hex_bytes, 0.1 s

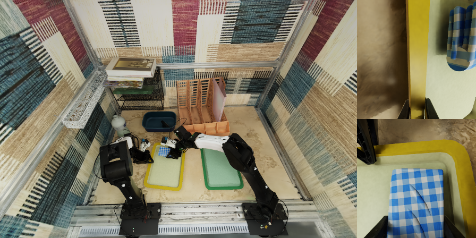R -85 853 478, -69 72 2, 14 11 98, 59. L -196 858 419, 51 86 4, 86 -50 -10, 15. Camera 882, -2 75 67, 100 3 0

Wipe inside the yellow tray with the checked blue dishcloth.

8257C97FE7F5814803CC2800800800800800800FFF
